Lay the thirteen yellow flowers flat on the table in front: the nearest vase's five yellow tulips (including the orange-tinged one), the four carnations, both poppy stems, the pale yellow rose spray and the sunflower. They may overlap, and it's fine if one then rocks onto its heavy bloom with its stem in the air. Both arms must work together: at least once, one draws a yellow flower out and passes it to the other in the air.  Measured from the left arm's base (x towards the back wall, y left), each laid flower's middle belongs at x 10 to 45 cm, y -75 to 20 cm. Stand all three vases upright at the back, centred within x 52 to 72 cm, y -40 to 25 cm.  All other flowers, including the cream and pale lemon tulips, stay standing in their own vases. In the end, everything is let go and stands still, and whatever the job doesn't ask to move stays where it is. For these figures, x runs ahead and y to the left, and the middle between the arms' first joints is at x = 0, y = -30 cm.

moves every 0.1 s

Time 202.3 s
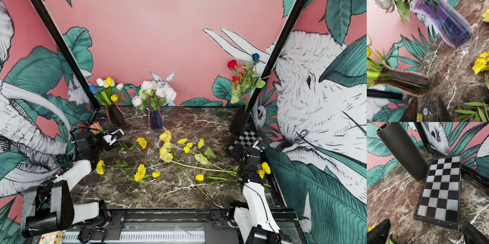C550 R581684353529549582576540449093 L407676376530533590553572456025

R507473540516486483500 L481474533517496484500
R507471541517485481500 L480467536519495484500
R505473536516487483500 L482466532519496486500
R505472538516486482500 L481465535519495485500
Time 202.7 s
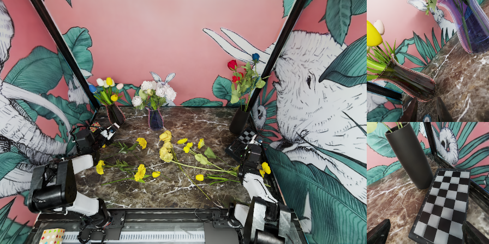C550 R584685363526541587586531460093 L402676385528521594567566466025

R506467541519485480500 L480463537521494484500
R505468535517487483500 L483466532518495487500
R505465538518486482500 L482469532518494487500
R504459539520485481500 L483469530518494487500
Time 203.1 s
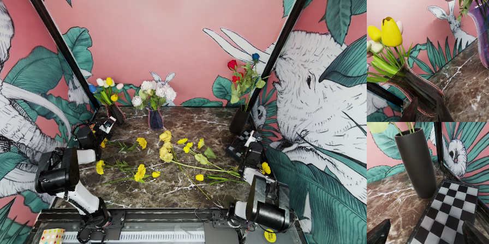C550 R587685371522533592593522470093 L398672395525506597578558476025

R504462538519487483500 L484471529517494488500
R502467533517487484500 L487477522514495490500
R500468528516488485500 L491478514512496493500
R501469526515490487500 L492479511510496495500
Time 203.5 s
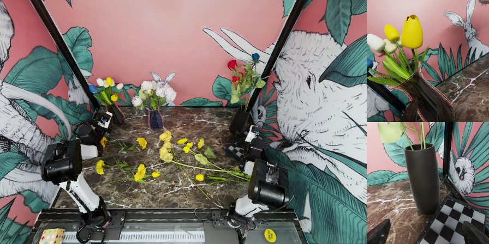C550 R589683380517523596597512480093 L395669402520496598584552485025

R500473522513491488500 L494483510509497497500
R499475519512492490500 L495486509507498497500
R499478514511493492500 L496490507506498498500
R499480513510494493500 L496491505505498499500
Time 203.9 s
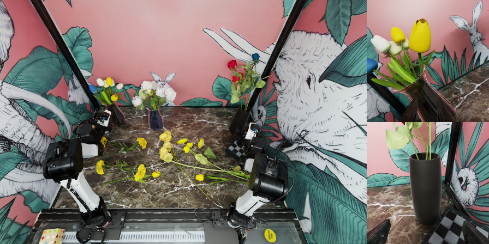C550 R589681384513517598599506485093 L394667404518493598586549488025

R499481513509494493500 L497491504505499500500
R500481515509494493500 L497491503505499501500
R500482515509494494500 L498492503504499501500
R500483511508495495500 L498493503504499501500
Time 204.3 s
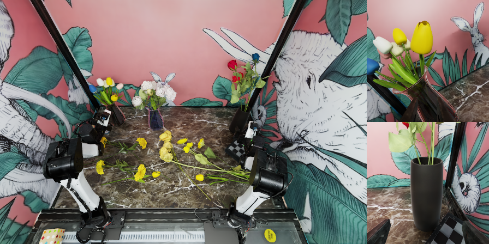C550 R590680387511514598599502488093 L394666404518491598586550489025

R499484507507495496500 L498494503503499501500
R499484505507496497500 L499496502
R499485505506496497500 L499498501
R498485505506497498500
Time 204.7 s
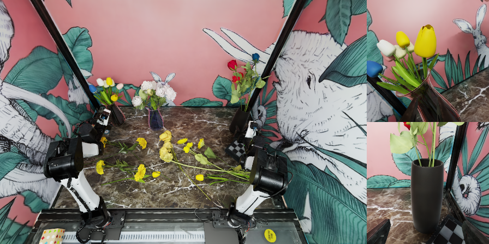C550 R590679387510512599599501489093 L393665405517489598586550491025

R498486505505497498500
R499488505505497498500
R499493503503498499500
R500497501
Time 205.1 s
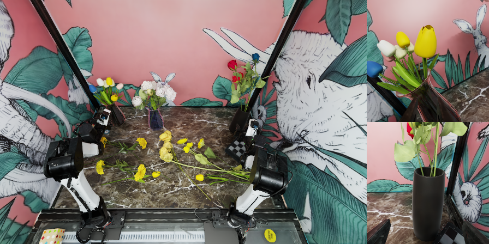C550 R589676388508508599600500492093 L393665405517488598586550491025

hold
hold
hold
hold
R502501507 L503496503501499498500
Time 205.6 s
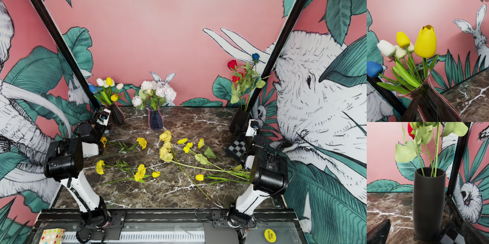C550 R589676388508507599600500492093 L393665405517488598586550491025

R503501513 L505491506501497497500
R505503527 L508486513502496495500
R505506537 L508483517502495494500
R503508530 L503488514501496494500
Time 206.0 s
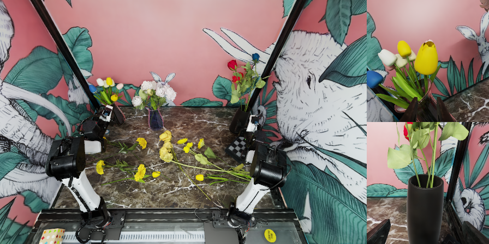C550 R592675397507505600600499493093 L397659409515484598587549495025

R501510529497501501500 L500496516498497495500
R501511526497501502500 L498503518497498496500
R501511523496501502500 L499505517496498497500
R501512521496502502500 L499505515497499498500
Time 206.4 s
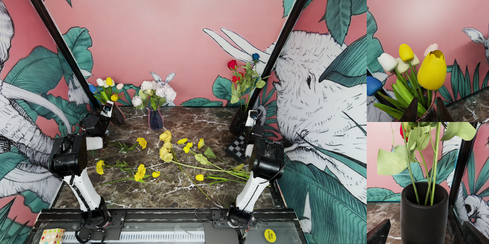C550 R593675405507504600600498493093 L397658414512483598588547497025

R500512518496502502500 L501504513497500498500
R500512519496502502500 L501503513497500498500
R500513517496501502500 L501503511497500498500
R500513512496501502500 L502504508497500498500
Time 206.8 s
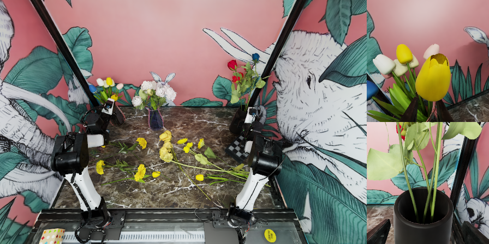C550 R593675411507504600600498493093 L397657418512484598588547497025

R499513510496501502500 L502504508
R498512510496501502500 L501504508
R498511511496501502500 L501504509
R499511511496501502500 L501503509
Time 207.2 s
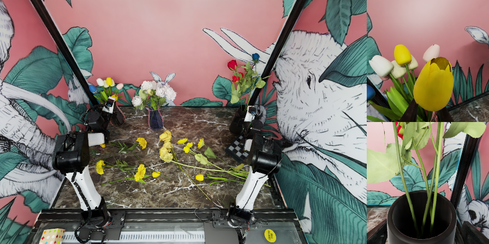C550 R594675414507504600600498493093 L397657420511484598588547497025

R499512509496502502500 L501504507
R498513506496502502494 L501504505498500499494
R498513504496501502494 L501504502498500499494
R498512502496501502488 L501504501498500499488
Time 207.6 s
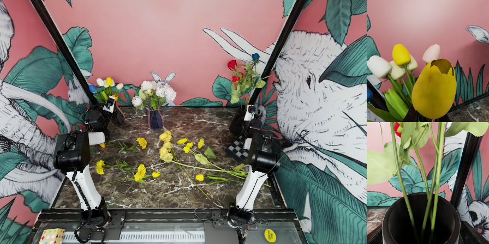C550 R594676415507504600600498493087 L397657421511485598588547497017

R498511502496501502488 L501503501499500499490
R498511502496501502488 L501503501499501499492
R500511501496501502488 L501503501499501499494
R501510501496502502488 L500502500499500499495
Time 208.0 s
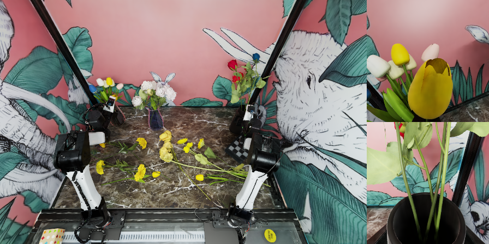C550 R593676415507504600600498493078 L398658422511485598589546497004

R501510500497502502494
R501510500497502502494
R502510500497501502494
R502510499497501502504 L500501500499500500504
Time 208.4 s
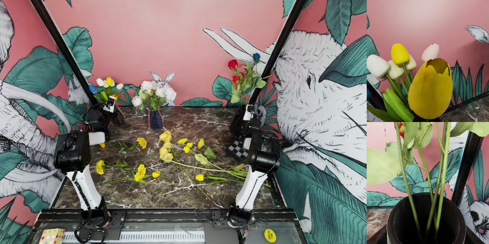C550 R593676416508505600600499492078 L398658422511485598589546497003

R501509499497500501500
R499509499497500501500
R499509499497500501500
R499509499497500501500
R500509499497500501500
R500509499497500501500
R500509499
R500509499
R500508499
R499508499
R499507500
R500507499
R500507499
R499506499
R499506500
R500506499
R500506499
R500506499
R499506500
R499506500
R499506500
R498498499 L502492498
R496490499 L505483497
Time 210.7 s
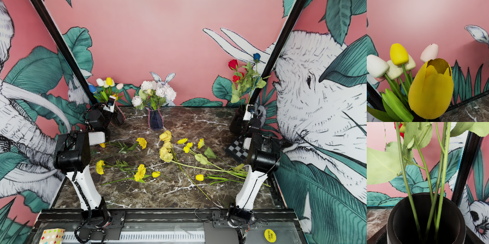C550 R593676416508505600600499492078 L398658422511487598589546496004

R488489499 L508469494
R481488499 L511456493
R477487499 L512449492505500499500
R469482497 L514438492508501500500
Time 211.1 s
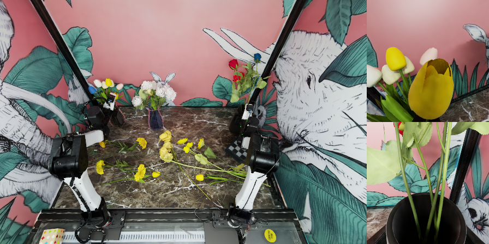C550 R592676416513508599599498487078 L400653420510494599589545493004

R461477496501497501500 L514431491510501500500
R457473496502495501500 L513433491510501500500
R449473495503495501500 L511435491510500500500
R446473493505496500500 L509439491509500500500
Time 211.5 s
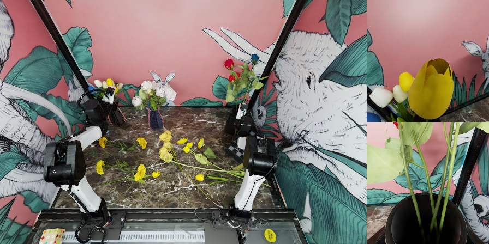C550 R582676415515512598599498485078 L404639418512492599589546493004

R443472491506497500500 L509441492508499500500
R454472493507496500500 L507449492508499500500
R455471495507496501500 L507446491508499500500
R455471496508497501500 L507445490508499500500
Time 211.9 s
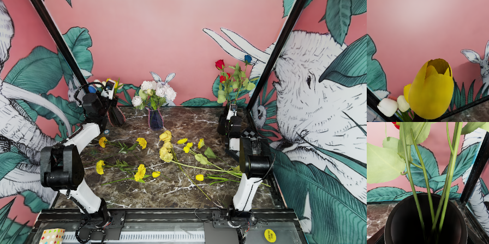C550 R571676414515513598599498486078 L407632417512493599589545492004

R449471496508497501500 L508440490509499500500
R453471496508495501500 L507443490510499500500
R452471496507494501500 L508441489511499500500
R453471497507495501500 L508442488510499500500
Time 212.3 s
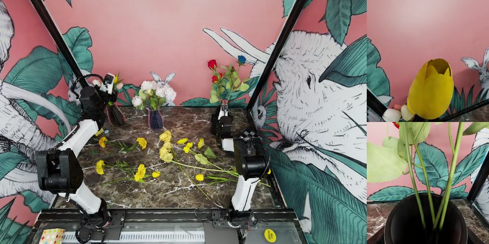C550 R558676413516514598599497485078 L410621416512494599589545492004

R449470497508496501500 L510439488509499500500
R454469499508495501500 L508445488510499500500
R451469500508495501500 L508444487510499500500
R452470501508496501500 L509445487509499500500
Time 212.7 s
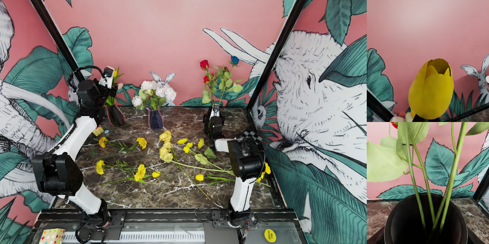C550 R546676412516515598599496485078 L413612414512494599589546492004

R448469502509497501500 L510441487509499500500
R455469502509496502500 L508446487510500500500
R454469502510496503500 L513450484509499500500
R453470502509497503500 L519453482508499499500
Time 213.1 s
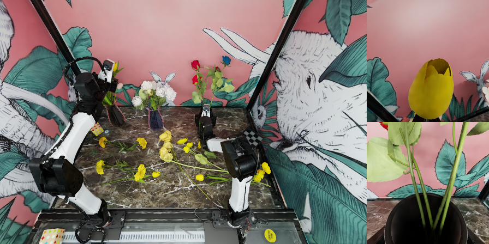C550 R534675412517515597599494484078 L417603412512494599588546492004

R448469503510497503500 L527450479509499499500
R453470503510496504500 L521452480510499499500
R452470503510495504500 L516462478509500502500
R453471505509496505500 L514472477507502505500
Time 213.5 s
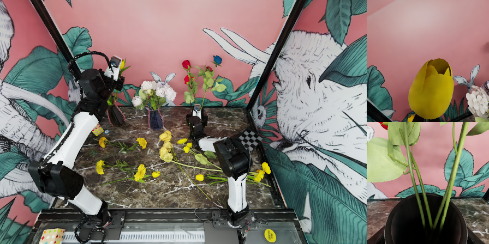C550 R522675412518514597598492483078 L426598408515495599587548489004

R448472507509496505500 L517480475505503508500
R454472505509495505500 L514482479506503507500
R452473506509493506500 L516491480504505509500
R451475509509492506500 L514501482502506510500
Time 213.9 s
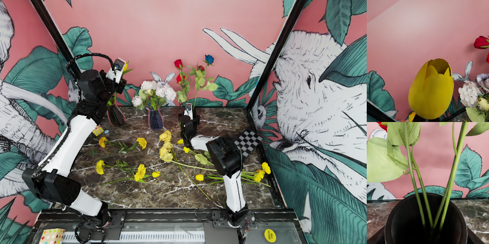C550 R510675414518514597598492483078 L431598402518499598582555485004

R447476512509491506500 L515508482501507512500
R454484509508491506500 L517514479500510514500
R464491505507491505500 L519517476500512516500
R475492502507492505500 L516510480502511513500
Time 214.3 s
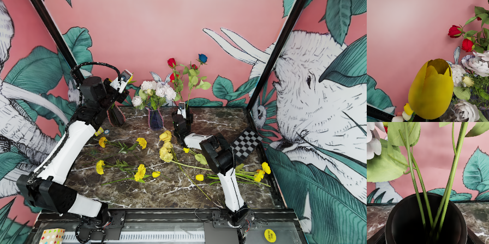C550 R502675417516511598599494485078 L434608396525511596572564474004

R480496502506493504500 L515511481502511513500
R481499501505492504500 L514515482501511514500
R482499500505492503500 L513514483501510512500
R482499500504492502500 L512517483501511513500
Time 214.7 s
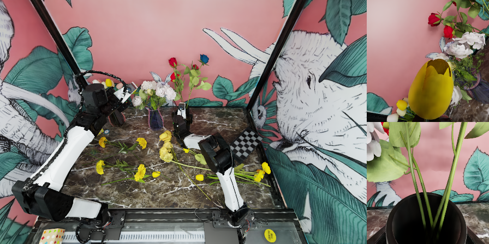C550 R501676417516508598599497484078 L436618390531523592559571463004

R482498499503492501500 L511519483501512513500
R482498499502492501500 L510518485502511512500
R483498499502492501517 L510520485501512512500
R483499499502492501517 L509521485501512513500
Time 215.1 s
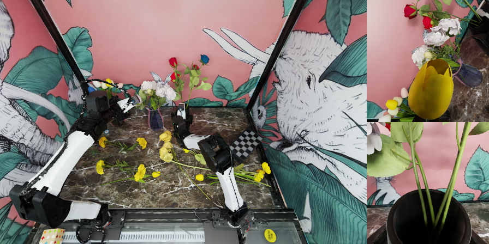C550 R500680417514512598599494486087 L438629385535535587544575452004

R484495499503493502512 L509518486501512512500
R490471501508496506500 L508521486501512512500
R494455503512498508500 L508523486501512513500
R497455504512499508500 L508522487501511512500
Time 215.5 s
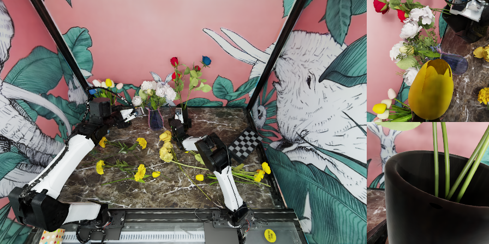C550 R497688416509517598599490492093 L438641379537547580528576442004

R499455504512500508500 L508523488501512512500
R501457504511501508500 L509524488501513512500
R502461503510502507500 L508522489501512511500
R503471503508502505500 L509524489500512511500
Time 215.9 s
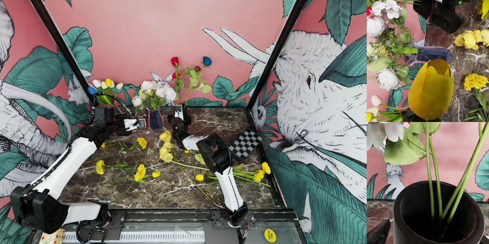C550 R496678417507509599600497493093 L439653374537559572511574434004

R503487501504502502500 L509525489500513512500
R504505500 L508523490501511511500
R504514500496502497500 L506526491500511512500
R504515500496502497500 L505528491500511512500
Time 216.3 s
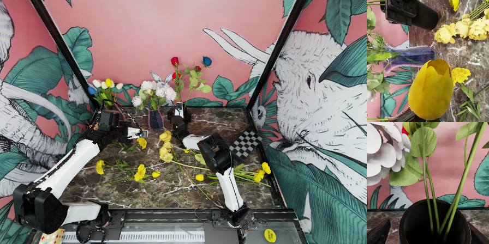C550 R496673417507504600600500493093 L440664368537568563493569428004

R503515500496502497500 L504525494501510511500
R503514500496501497500 L504529494500510512500
R503514500497501498500 L505532495499511513500
R502512500497501498500 L505531497499510512500
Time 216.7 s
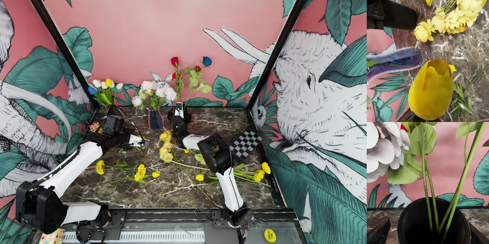C550 R496674417508505600600499492093 L440674363533577555477563426004

R501511500 L504536498497510513500
R501511500 L503539497497510514500
R501509500 L503536499498509512500
R500508500 L503538500498508511500
